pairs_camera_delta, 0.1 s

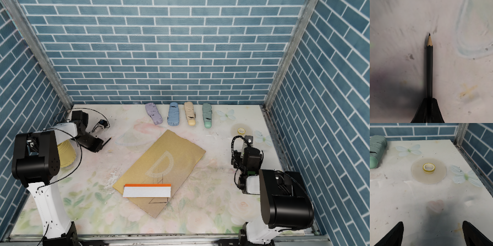R 271 137 938, 19 -32 93, 98 9 -17, 75. L -415 120 1015, 15 40 90, 88 36 -30, 6. Camera 862, 1 -66 -75

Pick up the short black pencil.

R: position x=-37 y=+1 z=-15 rotation rx=-3.0 ry=-8.8 rz=+5.3 grip=-34 | L: position x=+3 y=-21 z=-29 grip=-6
